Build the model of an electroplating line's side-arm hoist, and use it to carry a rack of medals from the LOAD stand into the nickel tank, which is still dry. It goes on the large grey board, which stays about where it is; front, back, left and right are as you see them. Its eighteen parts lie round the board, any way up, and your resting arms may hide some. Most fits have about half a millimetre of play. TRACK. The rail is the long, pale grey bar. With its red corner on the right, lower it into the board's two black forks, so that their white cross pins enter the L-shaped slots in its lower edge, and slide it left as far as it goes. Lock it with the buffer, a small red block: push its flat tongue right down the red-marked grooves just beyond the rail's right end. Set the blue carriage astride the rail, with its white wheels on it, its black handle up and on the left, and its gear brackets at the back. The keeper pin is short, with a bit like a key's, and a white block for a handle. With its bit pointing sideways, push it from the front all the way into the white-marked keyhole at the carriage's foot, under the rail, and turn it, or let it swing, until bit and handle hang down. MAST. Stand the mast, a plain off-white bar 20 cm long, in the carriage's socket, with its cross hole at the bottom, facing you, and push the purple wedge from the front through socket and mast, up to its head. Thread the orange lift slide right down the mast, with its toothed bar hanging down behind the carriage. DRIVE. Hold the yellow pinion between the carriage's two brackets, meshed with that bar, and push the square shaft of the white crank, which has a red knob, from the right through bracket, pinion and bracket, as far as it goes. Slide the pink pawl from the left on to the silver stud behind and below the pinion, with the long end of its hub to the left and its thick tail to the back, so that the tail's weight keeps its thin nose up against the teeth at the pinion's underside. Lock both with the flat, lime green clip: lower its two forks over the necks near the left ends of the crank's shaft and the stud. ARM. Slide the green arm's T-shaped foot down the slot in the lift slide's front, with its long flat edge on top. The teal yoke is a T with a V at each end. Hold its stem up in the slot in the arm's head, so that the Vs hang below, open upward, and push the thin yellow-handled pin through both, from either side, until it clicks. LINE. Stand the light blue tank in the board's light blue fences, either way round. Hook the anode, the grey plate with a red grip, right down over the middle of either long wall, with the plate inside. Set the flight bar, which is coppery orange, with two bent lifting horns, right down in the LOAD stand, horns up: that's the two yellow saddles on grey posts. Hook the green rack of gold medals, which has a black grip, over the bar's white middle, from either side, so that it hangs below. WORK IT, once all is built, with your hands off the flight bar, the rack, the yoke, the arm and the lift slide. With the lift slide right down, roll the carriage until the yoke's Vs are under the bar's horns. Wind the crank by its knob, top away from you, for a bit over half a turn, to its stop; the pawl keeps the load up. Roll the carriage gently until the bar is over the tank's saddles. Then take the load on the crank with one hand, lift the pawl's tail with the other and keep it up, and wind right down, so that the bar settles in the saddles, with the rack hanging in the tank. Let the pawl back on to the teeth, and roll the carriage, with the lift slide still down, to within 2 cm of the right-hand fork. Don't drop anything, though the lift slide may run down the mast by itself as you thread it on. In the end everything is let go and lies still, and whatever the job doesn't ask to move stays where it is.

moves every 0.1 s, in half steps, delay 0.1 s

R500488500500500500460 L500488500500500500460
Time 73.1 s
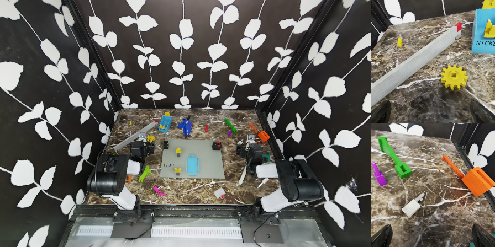C550 R598703374525546585597482482093 L433703379486545588598518507093

R500474500500500500460 L500474500500500500460
R500442500500500500460 L500442500500500500460
R499410504504500499470 L501410504504500499470
R477388499487498507481 L513388495485500495480
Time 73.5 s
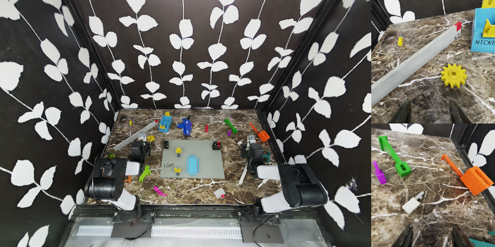C550 R598699373525547585597482482036 L434699378486546588598518506037

R454390487466494512495 L526390480463502490494
R434400469445492518500 L537400461440502486500
R427422448427492522500 L538424441425500484500
R430446431417494522500 L538452422413500484500
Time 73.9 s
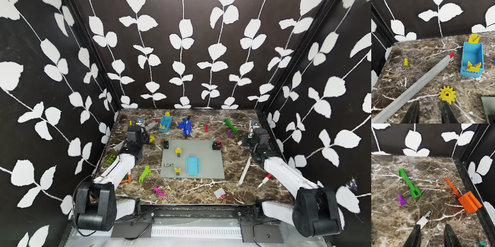C550 R591673377518551584598486487025 L438672381490550586599514504024

R432456423412494521500 L536462410409500485500
R438468421416494518500 L532472411413500486500
R446472420422496517500 L530472412419498487500
R457478423434496514500 L525480417432498488500
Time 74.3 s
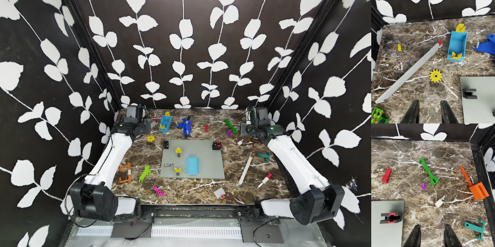C550 R579658374507576565600494496025 L444657377495575566600508499024

R464478430443498512500 L520478424443498490500
R474486438455498510500 L514488433453498492500
R479490449464498506500 L511490446464498493500
R487500458474500504500 L507498458472500496500
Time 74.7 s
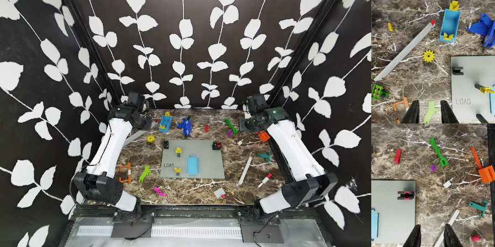C550 R574652369502588547600499498025 L447652371499588547600502498024

R492502471482500502500 L503502469481500498500
R495504478488502503500 L503502477489498498500
R497500486494502501500 L502500483494498499500
R496496491 L501498487
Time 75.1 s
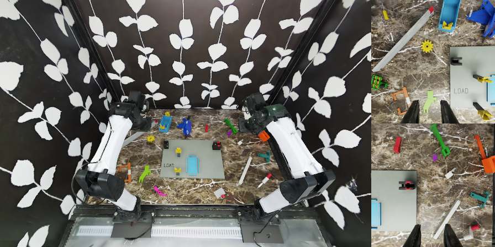C550 R573652366501592540600500498025 L447652368500592540600501498024

R496496493 L502496489
R497496495 L500496492
R498496498 L501494496
L502494500
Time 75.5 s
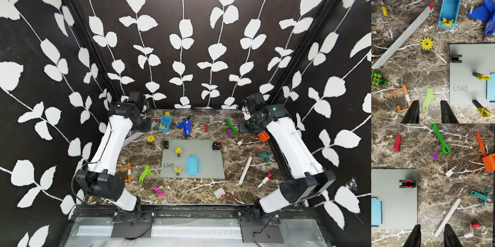C550 R573652365501592539600500498025 L448652366500593538600501498024

L500496500
hold
hold
hold
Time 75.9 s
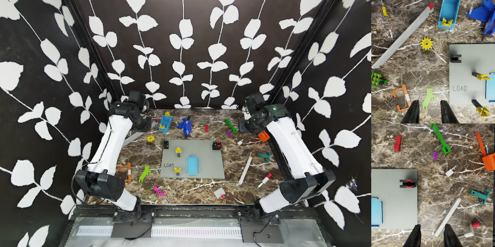C550 R573652364501592539600500498025 L448652366500593538600501498024

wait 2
L497494503498504500500
L493488508497508503500
L485498526493518506500
L476518540490528508500
L458552560482540512500
L449574575480550512500
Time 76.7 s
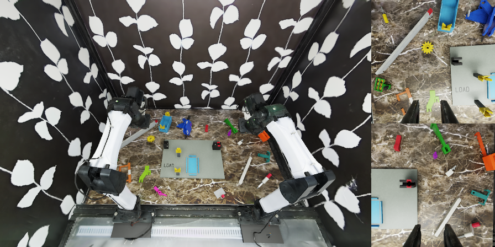C550 R573652364501592539600500498025 L446651371501593537600502492024

L440588584482560510500
L437596585485564507500
L432598582491566504500
L431598578496568501500
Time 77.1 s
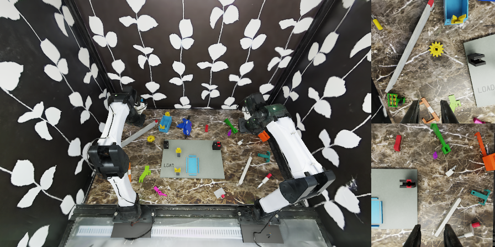C550 R573652364501592539600500498025 L435665383504597524595504469024

L431600568500566498500
L432602562503562495500
L442596552505556495500
L450590545507550494500
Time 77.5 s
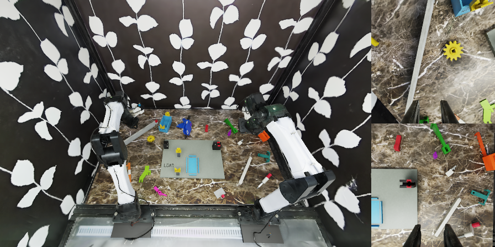C550 R573652364501592539600500498025 L422682392511598518584501446024

L467576536507542494500
L478566529507534494500
L489550523507524494500
L496542517505518495500
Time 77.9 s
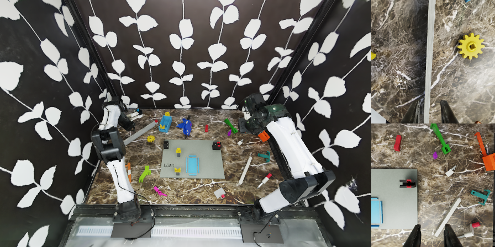C550 R573652364501592539600500498025 L415694397515597517573501432024

L500532508501512496500
L504530501499508494500
L503530495495506495500
L505528493495504495500
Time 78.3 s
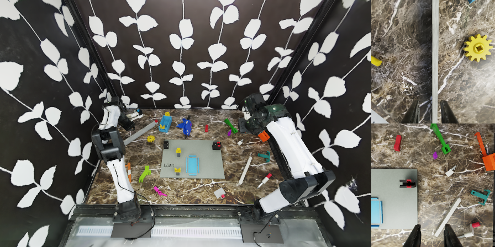C550 R573652364501592539600500498025 L415695399515597520570504429024

L504528491494504493500
L504528491494504493500
L503524493495504495500
L501516496
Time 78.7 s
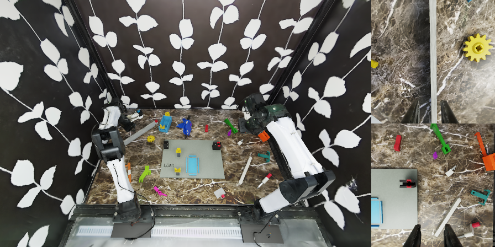C550 R573652364501592539600500498025 L415697399517597519569502428024

L502508498
hold
hold
hold
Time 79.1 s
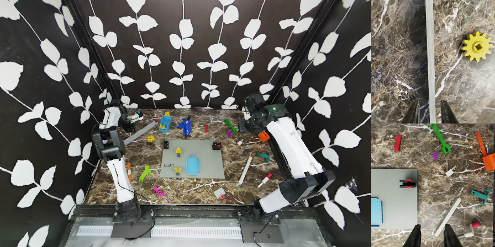C550 R573652364501592539600500498025 L415699398518597518569500427024

hold
L502508502
L505518503
L506530507
L509536512
L509536514
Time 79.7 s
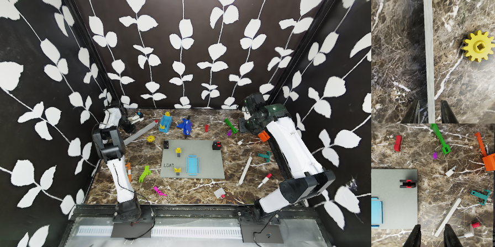C550 R573652365501592539600500498025 L415702398518597517569500427024

L511534512
L509530512
L511528512
L511520512
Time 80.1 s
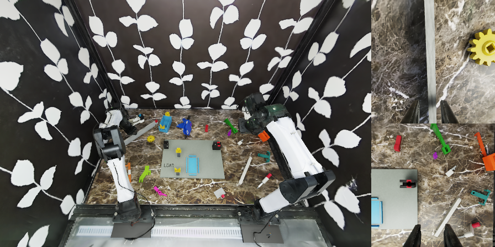C550 R573652365501592539600500498025 L415707399518597518568500427024

L512520510
L512518510
L512520508
L511522506
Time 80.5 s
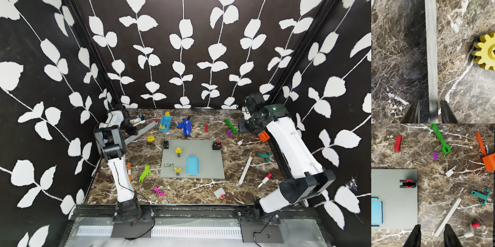C550 R573652365501592539600500498025 L416709400518597518568501427024

L511522506
L511522506
L511516506
L510510506
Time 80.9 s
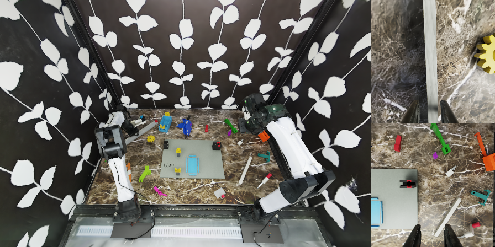C550 R573652365501592539600500498025 L416712400518597518568501427024

L509506504
L507504503
L507504503
L509504502
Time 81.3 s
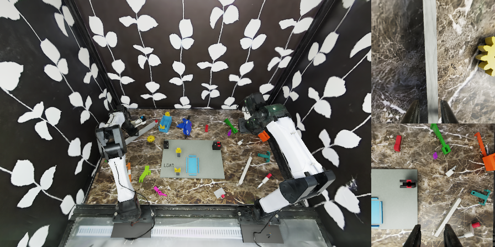C550 R573652365501592539600500498025 L417712401518597518568501427024

L507504503
L504504501
hold
hold
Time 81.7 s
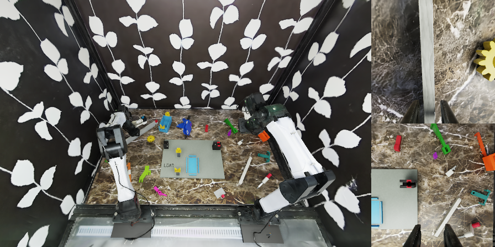C550 R573652365501592539600500498025 L418713401519597518569500427024

L496498501
L496498501
L496498501
L496498501
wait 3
L498498500500500500476
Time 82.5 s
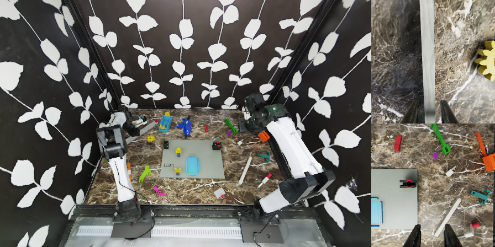C550 R573652365501592539600500498025 L418713401518597518569500428024

L500498502500500500476
L500498502500500500491
L500498502500500500491
L500498502500500500491
hold
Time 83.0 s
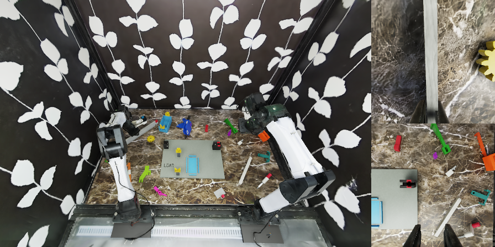C550 R573652365501592539600500498025 L418713401518597518569501428010

hold
hold
hold
R495500503502496500500 L500484500
R488500509503494497500 L500472498
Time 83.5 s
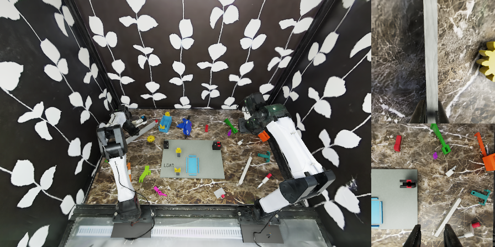C550 R573652365501592539600500498025 L417713401518597518569501428010

R472510522509486494500 L499446506506500501491
R460522533512480491500 L501426512511502502491
R450540544515476486500 L502410518515502503491
R447552548517476484500 L505396522521502504491
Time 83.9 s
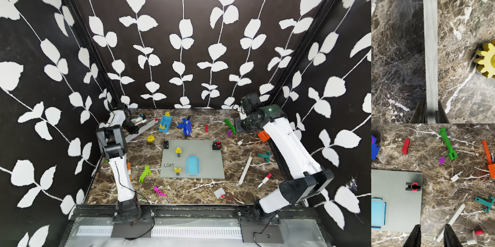C550 R567653367498591542600500505025 L417709403518597519569502428010

R453546549519478484500 L506400517521502504491
R451544549523478485500 L514394515524504505491
R449544548527478484500 L520388518526506505491
R448544544527478484500 L523388520526506505491
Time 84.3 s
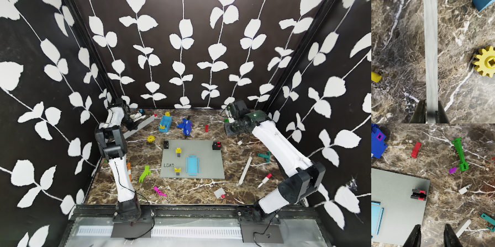C550 R557662372498588548598493519025 L417700405516596524568507427010

R443544539528478486500 L530388518526508505491
R441544537530478487500 L538390516524508505491
R443544531530480487500 L541396512523508503491
R442548523530480487500 L549402510521510504491
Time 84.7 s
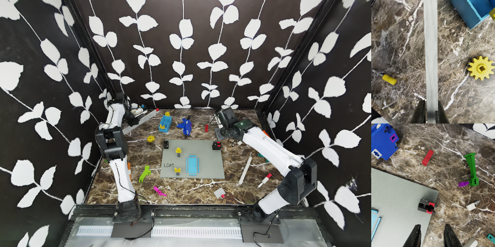C550 R547670375495583556594484531025 L422690408516594531565513426010

R441546519532480487500 L554406505521512502491
R444542516532482489500 L552410505519510502491
R444542508532482489500 L560418501516512501491
R445540502535480490500 L566422500516514501491
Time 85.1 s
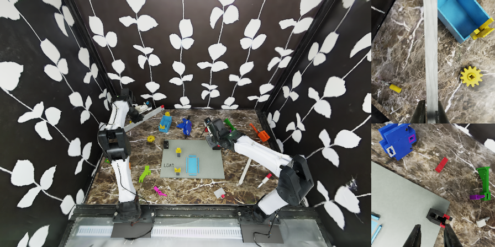C550 R537680374492577564588475541025 L430683409517593534560517422010

R451536498533482491500 L565430496515512501491
R454536487535482492500 L568436493512514499491
R455534481538482494500 L572438493512514499491
R460530478536484494500 L564440494512512499491
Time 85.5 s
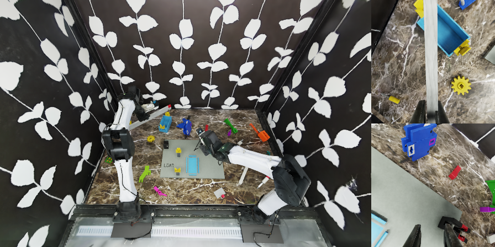C550 R528689369487569571580465549025 L441679409520592533554518418010

R465524471536484496500 L567450490510512500491
R470518466539484500500 L569456487508514498491
R477518462537486500500 L563460488508512498491
R487514452537486500500 L565464488508512498491
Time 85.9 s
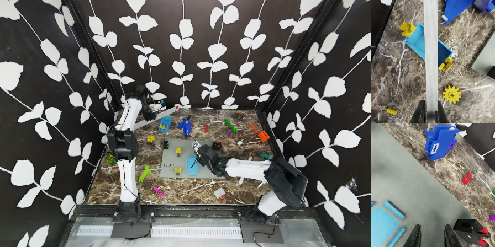C550 R522698361480560577572456554025 L452678407522593531547517413010

R493504450540486504500 L565472486506512499491
R499502447538486504500 L562478485504512499491
R500488471530494506500 L570484481502514500491
R500474498522502508500 L575490478500516500491
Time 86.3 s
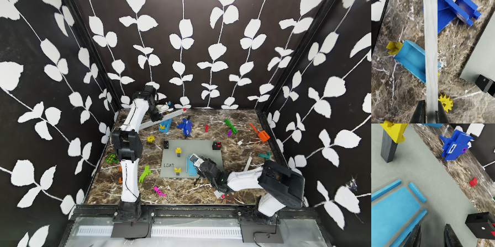C550 R521704349472551581564447556025 L463677405525593527540516410010

R501470512516506509500 L560490483500512500491
R506480511511506506500 L563498480498514500491
R508488507509504502500 L565510480496514501491
R509494504506504501500 L553514482496510501491
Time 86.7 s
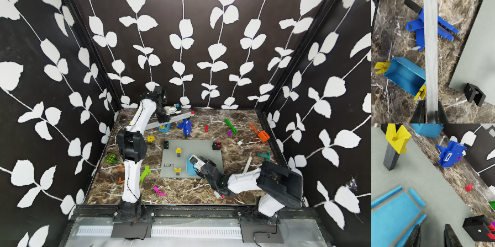C550 R520701350470544584565445552025 L474677401527593524531515406010

R509500502 L560516477494512501491
R509502502 L565516472494514501491
R504502501 L554512476496512501491
R504502499 L559514471494514501491
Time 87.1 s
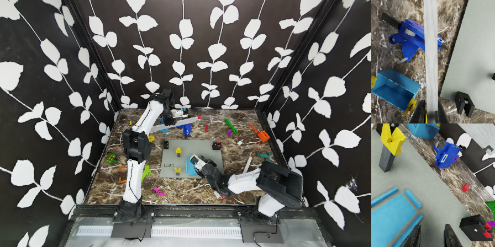C550 R521700350471542586566444550025 L484681397527595518524511403010

R502502500 L561516468494514501491
L549516473494510501491
L556518467494512501491
L559520463494514501491
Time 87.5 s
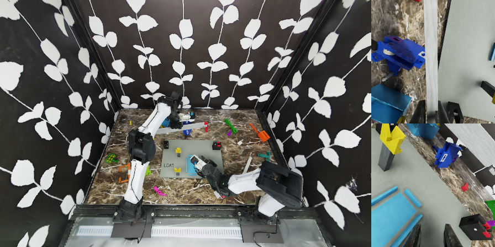C550 R521700350471542586566444550025 L493684392527596512516508402010

L548516467494512501491
L553526460493512504491
L548530459491512504491
L541528462493510504491
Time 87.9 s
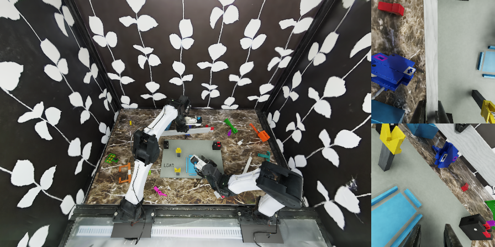C550 R521700350471542586566444550025 L502686386527596508508506400010

L535530464493510504491
L528528467493508504491
L523526475495506503491
L519522482496504501491
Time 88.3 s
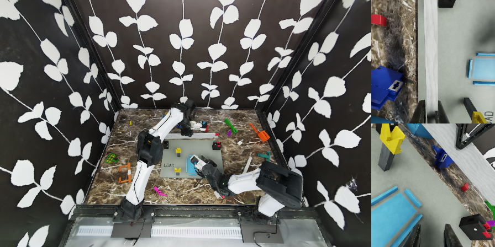C550 R521700350471542586566444550025 L508689381525597503502503400010

L515522484496504501491
L514522487
L514522487498502500491
L512518489
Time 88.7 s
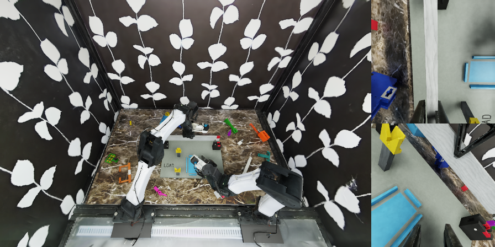C550 R521700350471542586566444550025 L510691379524597501500501400010

L512514491
L511514494500502500491
L509520492
L507514494
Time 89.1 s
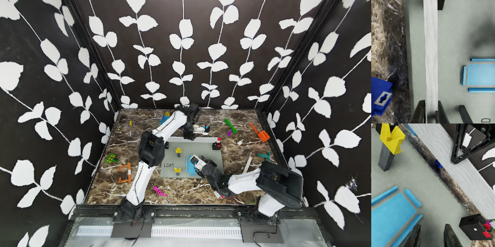C550 R521700350471542586566444550025 L511693377524597500499500400010

L505514495
L503508497
L503508495
L501508496
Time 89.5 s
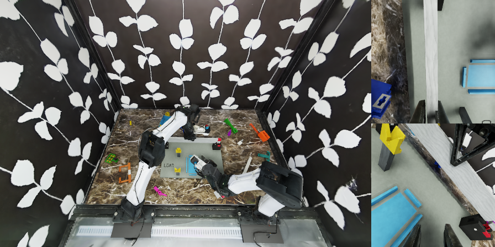C550 R521700350471542586566444550025 L511694377524597500498500400010

L501508496
hold
L504496499
L502494500
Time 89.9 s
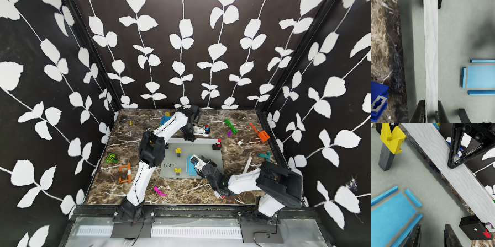C550 R521700350471542586566444550025 L511696377523597499498499400010

L500494500
L500494500
L498494500
L498492500
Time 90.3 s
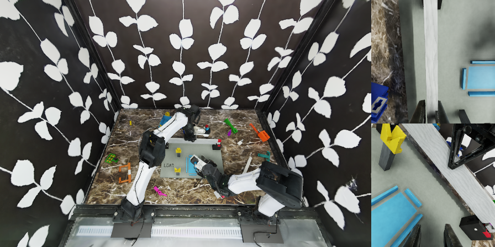C550 R521700350471543586566444550025 L512696377523597499498499400010

L500492500
L498496500
L498498500
L498500500
L498500502
L498500502
L498502502
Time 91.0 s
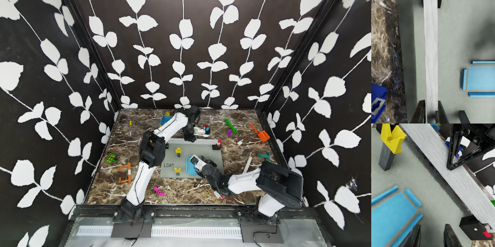C550 R521700350471543586566444550025 L512697376523597499498499400010

L498502502502500498491
L498500502
L498498502
L500498502
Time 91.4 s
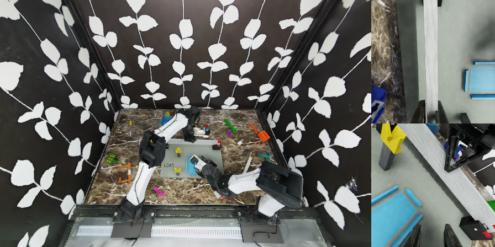C550 R521700350471543586566444550025 L512699377523597499498500400010

L500498500
L500498500501500496491
L500496500
L502490502
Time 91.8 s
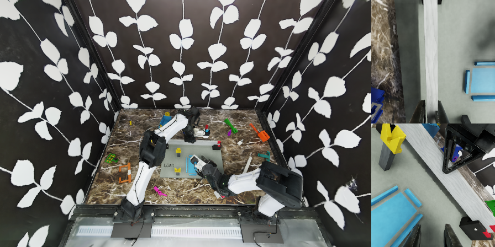C550 R521700350471543586566444550025 L512701377523597499498499400010

L504484501
L502484500
L502484500
L502484500
L504488499
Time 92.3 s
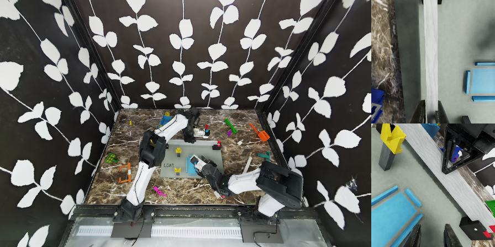C550 R521700350471543586566444550025 L512700377523597499498500400010

L502494500
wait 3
L500508500
L500516500
L500516500
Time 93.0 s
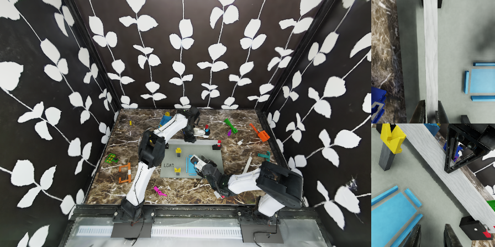C550 R521700350471543586566444550025 L512699376525597500498500400010

L498518500
L498518502
L498522500
L498522500
